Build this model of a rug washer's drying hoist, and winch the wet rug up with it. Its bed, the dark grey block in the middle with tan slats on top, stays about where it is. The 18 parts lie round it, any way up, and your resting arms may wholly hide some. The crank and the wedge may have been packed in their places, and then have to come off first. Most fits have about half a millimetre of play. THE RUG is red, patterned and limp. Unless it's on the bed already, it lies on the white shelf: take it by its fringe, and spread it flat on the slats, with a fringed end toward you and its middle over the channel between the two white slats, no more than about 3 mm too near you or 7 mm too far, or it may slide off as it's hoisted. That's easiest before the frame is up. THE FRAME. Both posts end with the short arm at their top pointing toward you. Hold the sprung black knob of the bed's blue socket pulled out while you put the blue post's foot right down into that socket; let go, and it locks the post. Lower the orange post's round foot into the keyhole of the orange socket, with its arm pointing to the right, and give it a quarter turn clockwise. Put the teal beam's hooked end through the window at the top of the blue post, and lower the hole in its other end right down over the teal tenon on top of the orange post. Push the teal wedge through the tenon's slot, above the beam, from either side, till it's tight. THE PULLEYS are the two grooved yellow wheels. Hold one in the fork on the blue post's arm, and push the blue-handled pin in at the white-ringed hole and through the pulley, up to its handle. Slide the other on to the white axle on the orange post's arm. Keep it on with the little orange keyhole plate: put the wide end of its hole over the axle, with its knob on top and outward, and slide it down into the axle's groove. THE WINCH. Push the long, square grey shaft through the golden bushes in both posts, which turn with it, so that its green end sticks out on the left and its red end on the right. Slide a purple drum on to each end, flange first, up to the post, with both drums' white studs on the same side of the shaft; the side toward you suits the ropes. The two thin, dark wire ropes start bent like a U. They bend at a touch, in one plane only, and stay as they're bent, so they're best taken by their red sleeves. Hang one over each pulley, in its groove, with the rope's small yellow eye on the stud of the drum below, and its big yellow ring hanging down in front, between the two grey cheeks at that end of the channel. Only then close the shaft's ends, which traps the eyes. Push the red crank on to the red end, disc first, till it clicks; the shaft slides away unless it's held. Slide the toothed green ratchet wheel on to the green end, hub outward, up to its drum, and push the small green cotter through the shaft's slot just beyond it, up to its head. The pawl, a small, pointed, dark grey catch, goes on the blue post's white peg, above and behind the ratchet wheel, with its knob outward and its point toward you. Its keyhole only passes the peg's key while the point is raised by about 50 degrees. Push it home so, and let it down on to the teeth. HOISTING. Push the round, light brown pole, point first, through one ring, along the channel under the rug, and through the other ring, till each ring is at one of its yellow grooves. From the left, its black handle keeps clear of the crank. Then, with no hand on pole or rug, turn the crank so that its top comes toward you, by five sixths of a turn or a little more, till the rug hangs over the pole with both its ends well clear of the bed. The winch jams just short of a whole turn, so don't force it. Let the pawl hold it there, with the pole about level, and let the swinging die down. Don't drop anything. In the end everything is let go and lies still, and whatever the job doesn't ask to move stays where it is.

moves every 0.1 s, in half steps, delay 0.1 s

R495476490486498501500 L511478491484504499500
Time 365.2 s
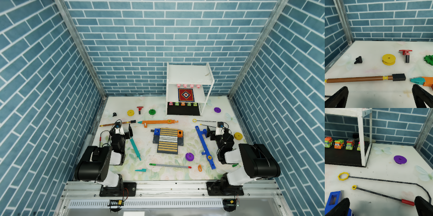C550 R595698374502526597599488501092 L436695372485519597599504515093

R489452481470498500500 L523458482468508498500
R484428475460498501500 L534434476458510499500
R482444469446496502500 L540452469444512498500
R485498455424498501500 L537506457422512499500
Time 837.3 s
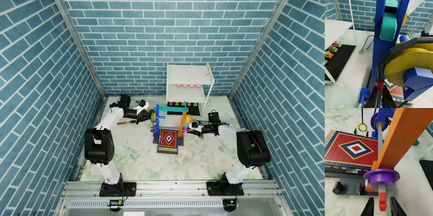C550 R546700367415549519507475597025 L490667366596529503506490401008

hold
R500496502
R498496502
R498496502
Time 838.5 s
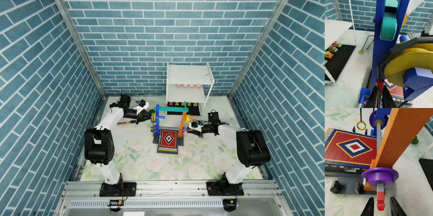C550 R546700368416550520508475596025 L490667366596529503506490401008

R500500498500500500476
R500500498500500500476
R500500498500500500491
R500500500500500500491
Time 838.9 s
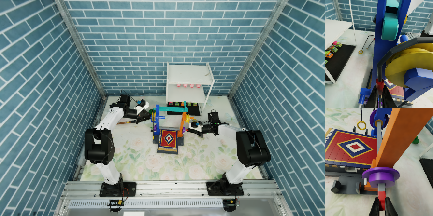C550 R546700368416550519507475597010 L490667366596529503506490401008

R500500500500500500491
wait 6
R500500500488500501491
R500500500474500502491
R500502498464500502491
R500502496458500503491
R502502496456500503491
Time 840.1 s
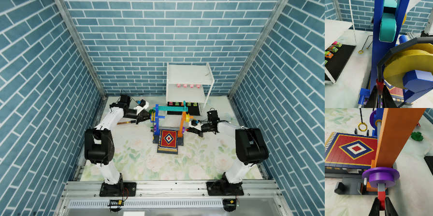C550 R546700368415552513507487599010 L490667366596529503506490401008

R502502496454500503491
R502502496456500503491
R502502496456502505491
R502500496456502505491
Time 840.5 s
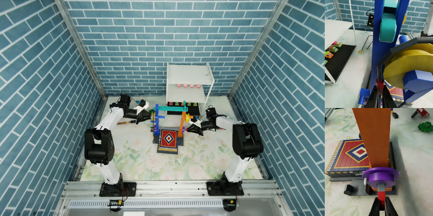C550 R546701367415552501507510599010 L490667366596529503506490401008

R502500496456502505491
R502500496468502504491
R502500496480502503491
R502500496490500501491
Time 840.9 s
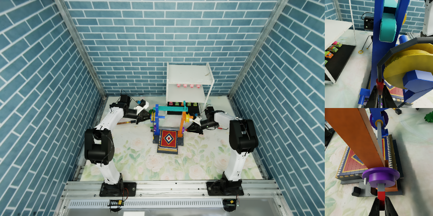C550 R545701367414550492507527596010 L490667366596529503506490401008

R502500498492500503491
R504500498494502502491
R504502498
hold
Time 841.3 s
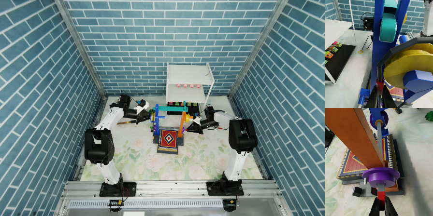C550 R545701367414550491507529595010 L490667366596529503506490401008

hold
hold
hold
hold
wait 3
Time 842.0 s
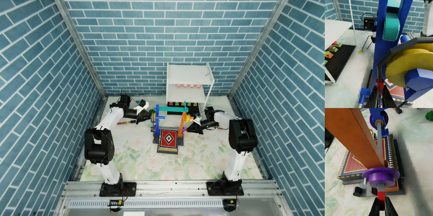C550 R545701366414550491507530595010 L490667366596529503506490401008

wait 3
R500498498
R500498498498500500516
R500500498498500500516
R500500498500500498513
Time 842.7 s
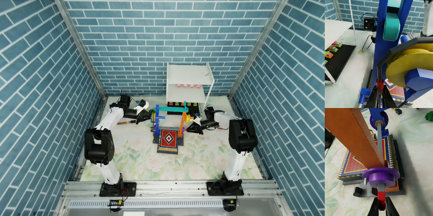C550 R545701366413549491507530595018 L490667366596529503506490401008

hold
hold
hold
R520486503
R540474505
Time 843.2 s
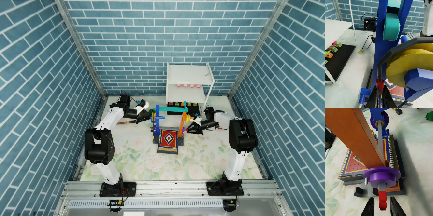C550 R546701366413549490507531595025 L490667366596529503506490401008

R546456497512498501500
R539446489524496502500
R520436467536492506500
R505420456549492507500
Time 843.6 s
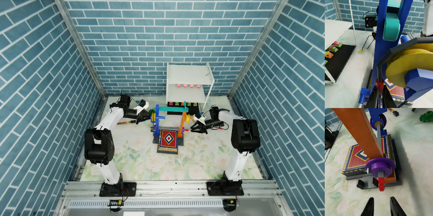C550 R552697366413548493508528596025 L490667366596529503506490401008

R495424452553488506500
R487436461554486504500
R480456469552482499500
R474470468550478495500
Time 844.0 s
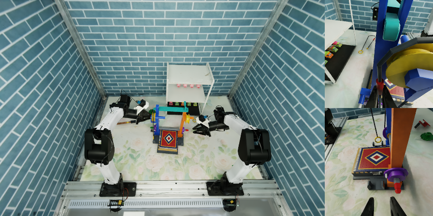C550 R552687358412548500504507600025 L490667366596529503506490401008

R466478466551474489500
R466486466551474483500
R468494468551474479500
R468500472548474475500
